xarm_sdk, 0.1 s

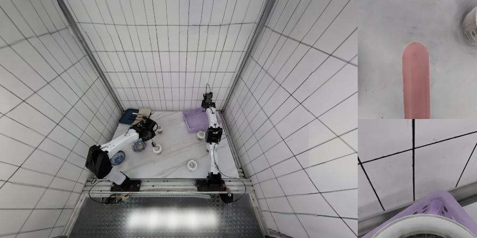R 674 -369 174, 74 -29 -61, -36 -93 1, 72. L 330 161 139, 41 6 -91, 46 -87 16, 11. Camera -127 -78 901, 64 0 -77, 0 -100 0
right.set_servo_cartesian([674.3, -369.3, 173.5, 178.6, -52.7, -19.9])
right.set_gripper_position(659)
left.set_servo_cartesian([330.1, 160.5, 138.8, 170.2, -22.8, 31.6])
left.set_gripper_position(99)

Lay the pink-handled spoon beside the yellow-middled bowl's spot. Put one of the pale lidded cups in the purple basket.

right.set_servo_cartesian([673.6, -367.4, 177.4, 178.9, -53.2, -20.6])
right.set_gripper_position(607)
left.set_servo_cartesian([331.6, 163.5, 152.0, 168.4, -25.2, 33.0])
left.set_gripper_position(50)
